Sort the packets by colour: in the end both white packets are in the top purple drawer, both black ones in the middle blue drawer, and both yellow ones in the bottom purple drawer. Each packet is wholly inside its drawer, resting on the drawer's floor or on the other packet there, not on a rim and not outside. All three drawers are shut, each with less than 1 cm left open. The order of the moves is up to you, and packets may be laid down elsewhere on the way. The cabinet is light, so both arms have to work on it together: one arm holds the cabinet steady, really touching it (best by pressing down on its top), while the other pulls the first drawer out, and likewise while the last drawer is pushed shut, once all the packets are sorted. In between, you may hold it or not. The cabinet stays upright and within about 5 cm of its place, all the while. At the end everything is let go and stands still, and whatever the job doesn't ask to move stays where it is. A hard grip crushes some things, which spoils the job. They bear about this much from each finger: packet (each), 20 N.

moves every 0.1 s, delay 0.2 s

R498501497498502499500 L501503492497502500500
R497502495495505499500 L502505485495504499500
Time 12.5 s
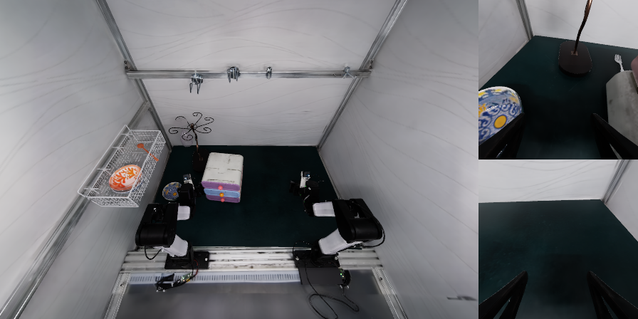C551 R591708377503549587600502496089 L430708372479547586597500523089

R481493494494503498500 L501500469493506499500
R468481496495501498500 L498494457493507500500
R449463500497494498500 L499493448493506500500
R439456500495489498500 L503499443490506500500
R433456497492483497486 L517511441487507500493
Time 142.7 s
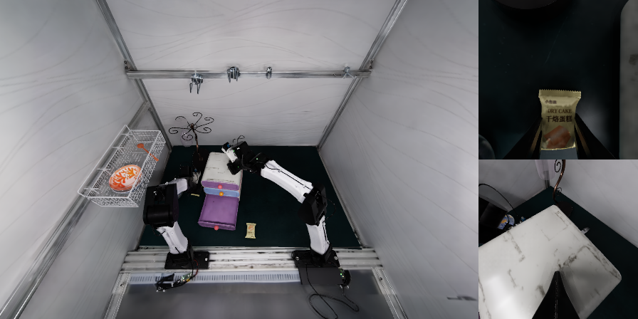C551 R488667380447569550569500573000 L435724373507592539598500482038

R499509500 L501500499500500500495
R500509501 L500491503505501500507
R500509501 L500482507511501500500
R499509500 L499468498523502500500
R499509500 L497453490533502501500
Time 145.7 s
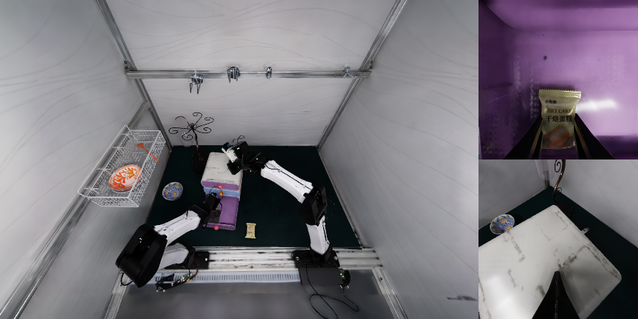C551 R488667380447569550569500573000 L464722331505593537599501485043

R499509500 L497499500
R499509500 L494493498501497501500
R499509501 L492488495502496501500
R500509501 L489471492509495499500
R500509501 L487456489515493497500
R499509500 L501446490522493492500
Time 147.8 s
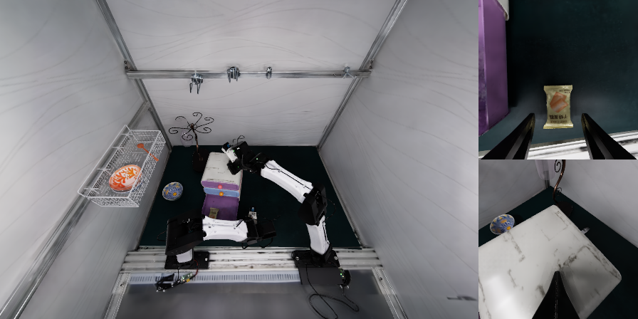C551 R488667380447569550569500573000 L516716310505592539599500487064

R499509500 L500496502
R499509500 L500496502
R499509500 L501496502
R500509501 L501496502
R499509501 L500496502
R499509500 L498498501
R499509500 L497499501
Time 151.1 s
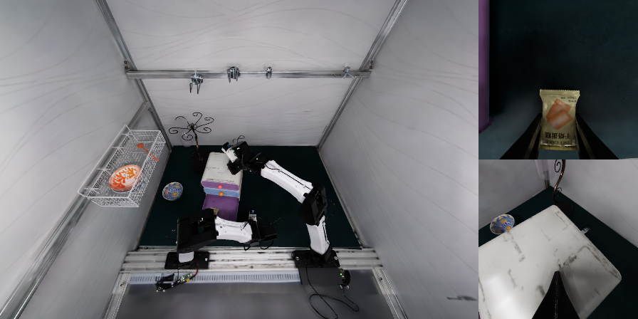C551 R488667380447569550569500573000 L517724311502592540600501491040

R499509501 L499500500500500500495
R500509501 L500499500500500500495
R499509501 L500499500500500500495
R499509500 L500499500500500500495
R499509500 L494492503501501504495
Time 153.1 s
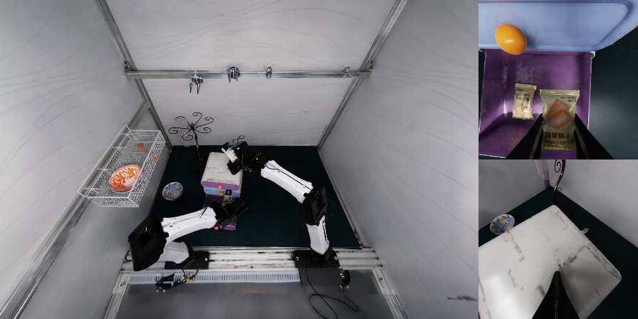C551 R488667380447569550569500573000 L483710329499590543600505492036

R499509500 L510522505501504495500
R499509500 L507516504500503496500
R500509501 L508506505500502496500
R499509500 L507502504501502496500
R499509500 L508500503500502497518
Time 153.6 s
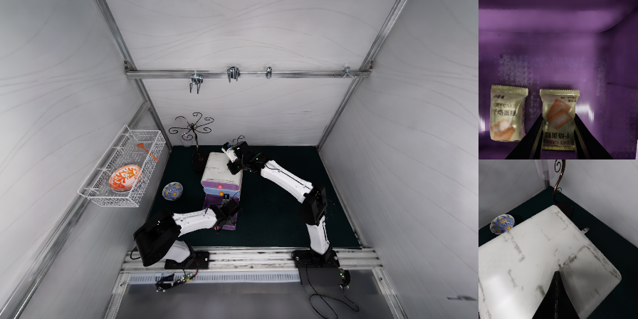C551 R488667380447569550569500573000 L482722329501592539599504489036

R499509500 L507500503500503497518
R500509501 L507500502500503497511
R499509500 L507499502500503497500
R499509500 L505500502
R499509500 L503500501
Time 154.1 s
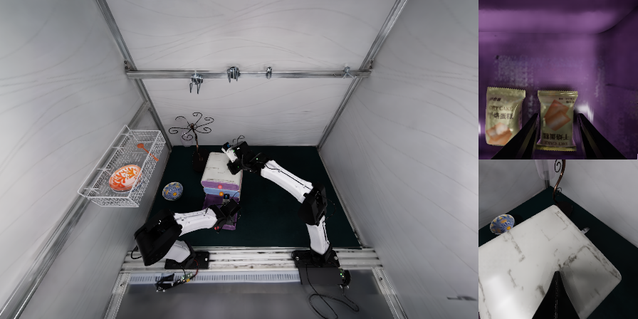C551 R488667380447569550569500573000 L483722330503592539599502488053

R500509501
R500509501
R499509500
R499509500
R499509500
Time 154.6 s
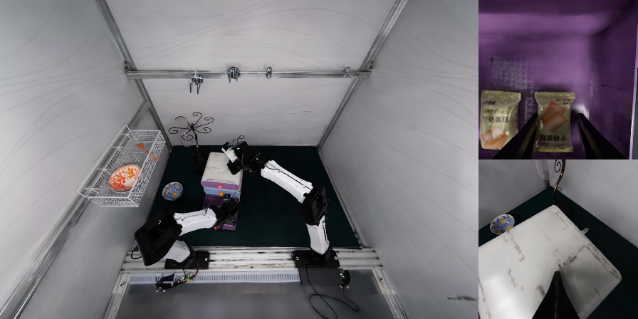C551 R488667380447569550569500573000 L484722330505592539599501486053

R499509501
R499509500
R499509501
R500509501
R500509501 L493494499501497503500
R499509500 L488487497501495505500
R499509500 L486468492510494505500
R499509500 L489448489520494504500
R499509500 L493432479530496500484
R499509500 L489428471535495499484
R499509501 L482448464527494498466
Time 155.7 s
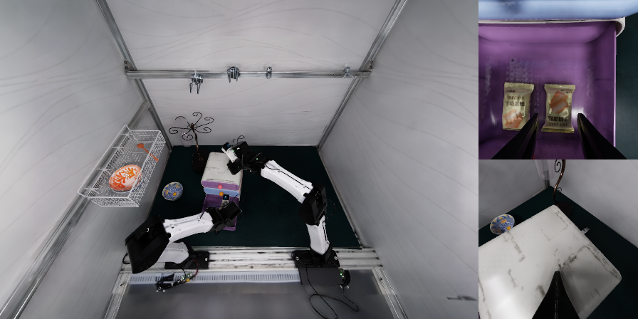C551 R488667380447569550569500573000 L483710325504585552599504486046

R500509501 L475469462518492498474
R499509501 L482499461502491497475
R499509500 L492519458491492495488
R499509500 L499533475486495496500
R499509500 L502542490485498499500
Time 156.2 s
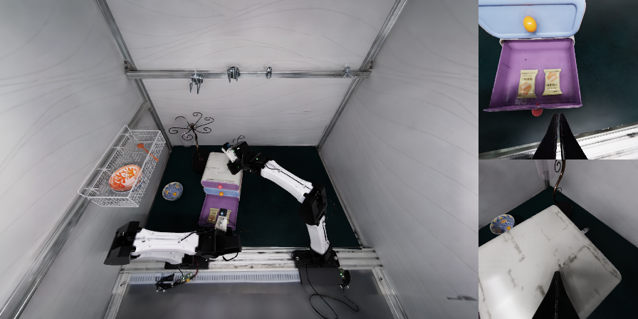C551 R488667380447569550569500573000 L484701307512575565598500482000

R499509501 L502532513494498499500
R499509500 L508519526503501498500
R499509501 L512504536511502497500
R499509500 L513496542516503497500
R500509501 L513491544519503497500
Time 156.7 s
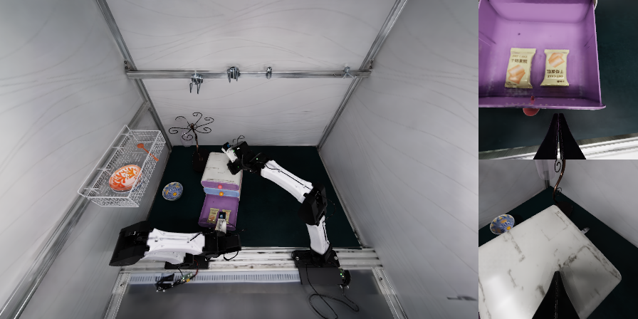C551 R488667380447569550569500573000 L481714310507581558599499489000

R499509500 L512489544521503497500
R499509500 L512488542521502497500
R499509500 L512487540520502497500
R500509501 L512485538519501496500
R500509501 L512484536519501495500
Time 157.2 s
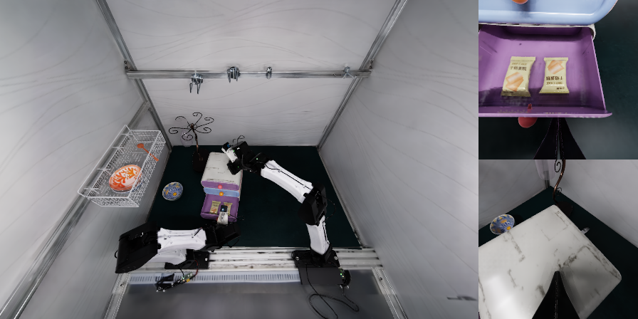C551 R488667380447569550569500573000 L483716324509570571599500487000

R499509500 L512484533519501495500
R499509500 L511484532518501495500
R499509500 L511483531518500495500
R499509501 L511482530517500495500
R499509501 L511481528517500495500
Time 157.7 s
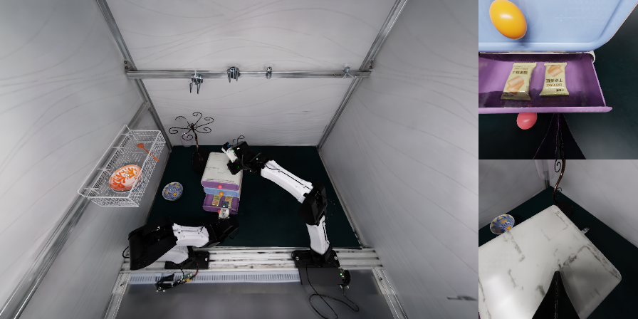C551 R488667380447569550569500573000 L484717334511558580599501486000

R499509501 L510481527517500494500
R499509500 L509481526517500494500
R499509500 L509481525516500494500
R499509501 L508481523516499494500
R500509501 L508481522515499493500
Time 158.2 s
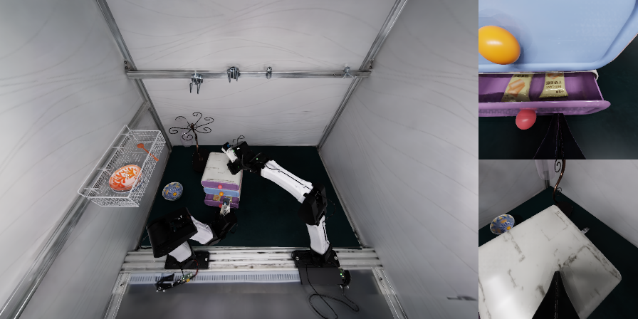C551 R488667380447569550569500573000 L485717342511548587599503485000

R499509500 L508481520514500493500
R499509500 L507481519514500493500
R499509500 L507482518513500494500
R500509501 L507484517513500494500
R499509501 L506488515510500495500
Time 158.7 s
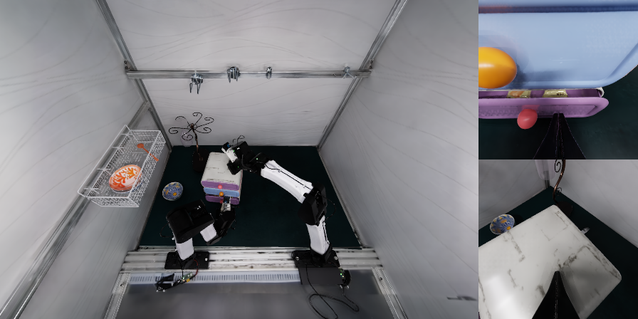C551 R488667380447569550569500573000 L486717349511537592599504486000

R499509500 L506491514508500496500
R499509500 L507489511507500495500
R499509500 L508488508506500495500
R500509501 L506488507505500495500
R499509501 L505488507505499495500
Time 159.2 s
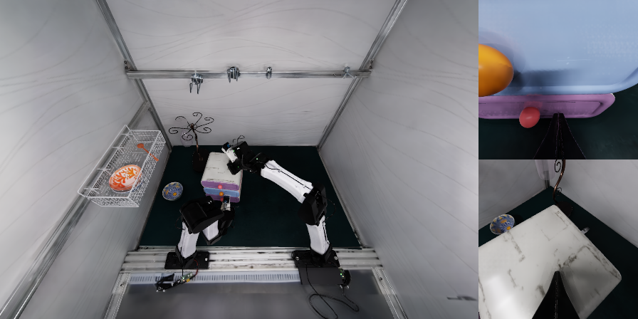C551 R488667380447569550569500573000 L485718351511533594599505487000

R499509501 L501488500504497496500
R499509500 L497489494503496497500
R499509500 L496486483502496498500
R499509500 L497484474501496499500
R499509500 L502481475499498499514
R500509501 L503483480496498500506
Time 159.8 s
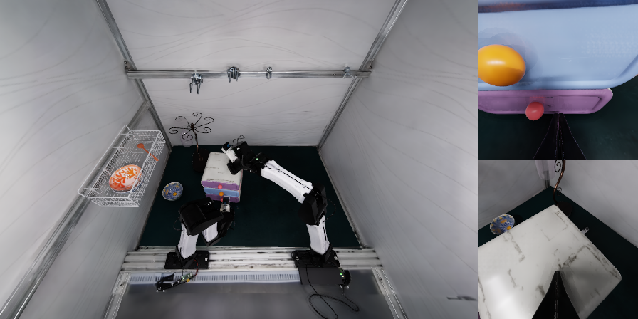C551 R488667380447569550569500573000 L485715347510532594599506488000

R500509501 L496483484494498502525
R499509501 L491483484493497504520
R499509500 L489478485494498504540
R499509500 L490475486495498504529
R499509500 L494477490497498502520
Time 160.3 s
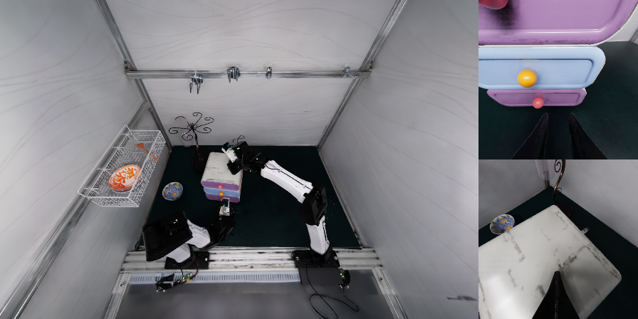C551 R488667380447569550569500573000 L486704340512534593599502486041

R499509500 L499480493499499500506
R500509501 L500489496
R500509501 L500493498
R499509500 L501492500
R499509500 L503490501502498497500
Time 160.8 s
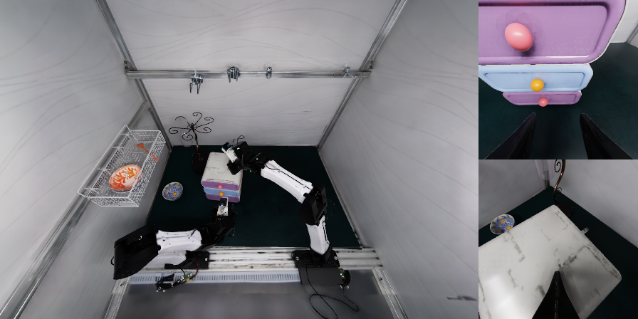C551 R488667380447569550569500573000 L484699337512537592599504486060

R499509500 L503489502502498496500
R500509501 L504488502502498496500
R499509500 L503490502502499496500
R499509500 L502493501502499497500
R499509500 L500497500
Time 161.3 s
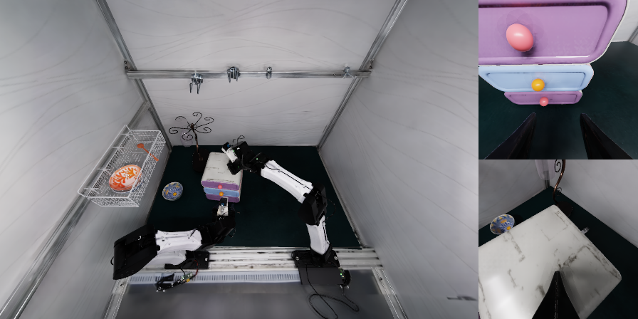C551 R488667380447569550569500573000 L485697337511536593599502487060

R500509501
R499509501
R499509500
R499509500
R502507498497500497500
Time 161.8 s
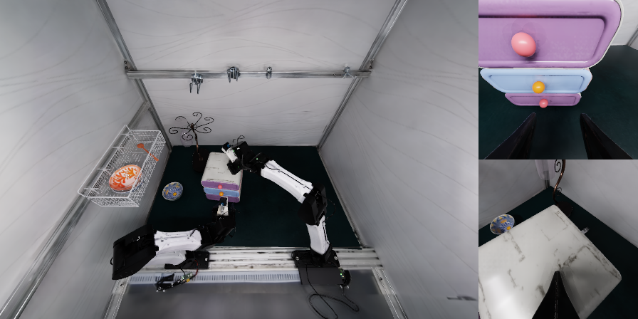C551 R488667380447569550569500573000 L484697337511535593599502488060

R505505496495500495500
R504489496496500496500
R501472498499500499500
R504457495506500506534
R508442493513500513534
R511439489515500516540
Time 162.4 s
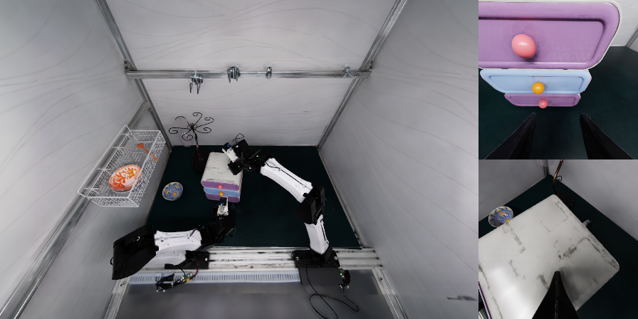C551 R491668377454577544569500572011 L485696337511535593599501488060

R512434489516500517522
R504435497516500517520
R498434503517500518509
R491434509518500518500
R487433512518500519500
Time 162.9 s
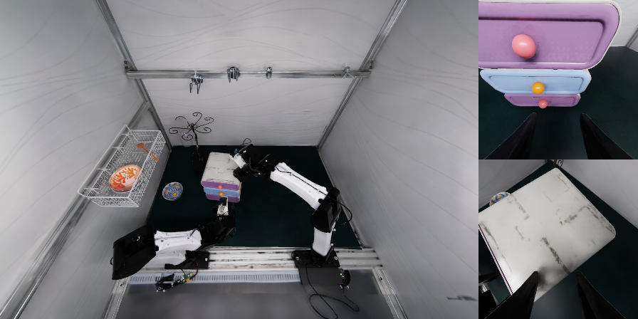C551 R501668367455579541568500573061 L485696337511535593599501488060

R485433515518500519500
R484433516518500519500
R484433515518500519500
R484433515518500519500
R484435515518500519500
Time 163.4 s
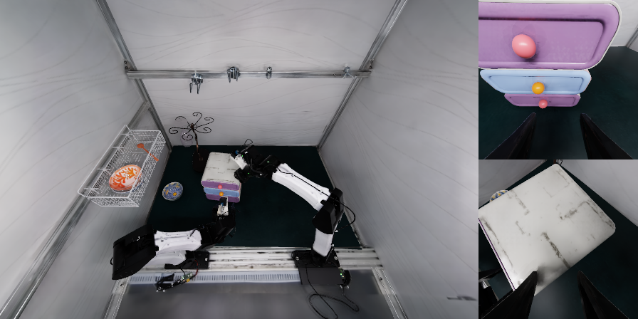C551 R502668366455579541568500573061 L485696337511535593599501488060

R483441516517500517500
R483454516514500514500
R485472515510500511500
R489487512506500507500
R492494508504500504500
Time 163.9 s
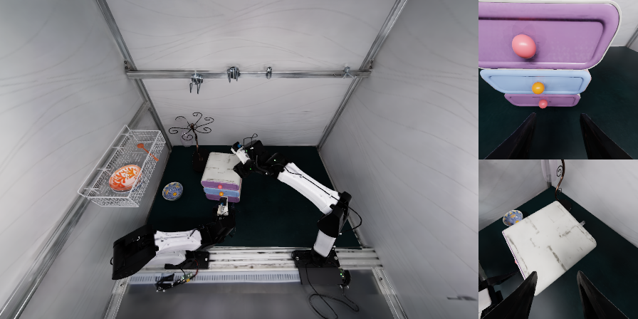C551 R499653368446568550568500573061 L485696337511535593599501488060

R493498506503500503500
R495500504
R497503503
R499506501
R500508500
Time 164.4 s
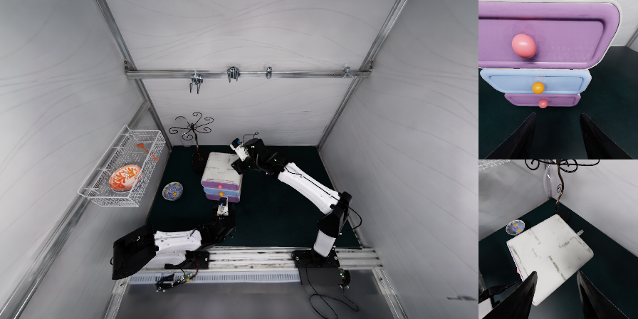C551 R497649370443562553568500573061 L485696337511535593599501488060

R500509499
R501508499
R500506500
R500503500
R500502500
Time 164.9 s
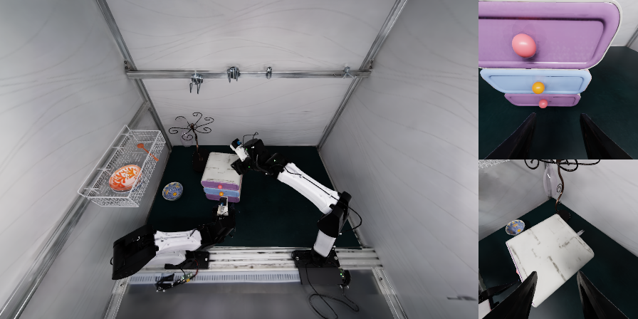C551 R497651370443563553568500573061 L485696337511535593599501488060

R500502500
R500502500
R500502500
R500502500
R500502500
R500502500
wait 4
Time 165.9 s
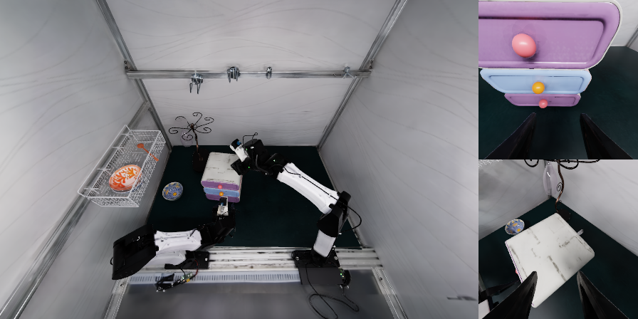C551 R497651370443563553568500573061 L485696337511535593599501488060

hold
hold
hold
hold
hold
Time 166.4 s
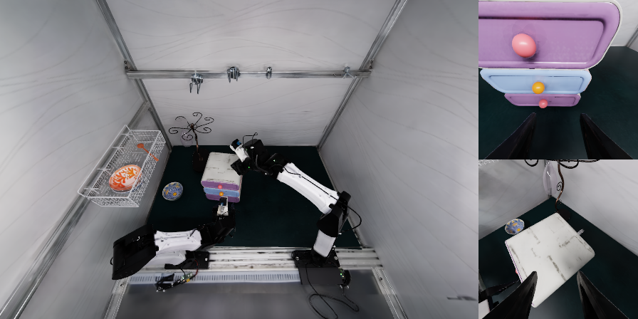C551 R497651370444564553568500573061 L485696337511535593599501488060

hold
hold
hold
hold
hold
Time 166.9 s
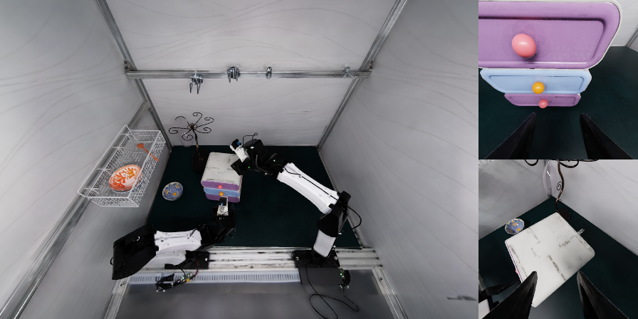C551 R497652370444564553568500573061 L485696337511535593599501488060

done
